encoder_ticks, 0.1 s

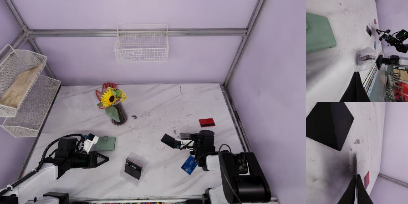R joints 1 84 16 30 -9 -86, 326 -268 35, 77 17 -61, 63 -6 77, 1. L joints -5 63 19 -15 49 -16, 198 150 80, 25 -79 -55, -21 -60 77, 0. Camera -115 -65 882, 63 -1 -78, -2 -100 0
2056,3000,2226,2391,1949,1074,1,1987,2767,2267,1874,2605,1869,0

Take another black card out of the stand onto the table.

2045,3070,2208,2554,1942,1052,0,1987,2767,2267,1874,2605,1869,0
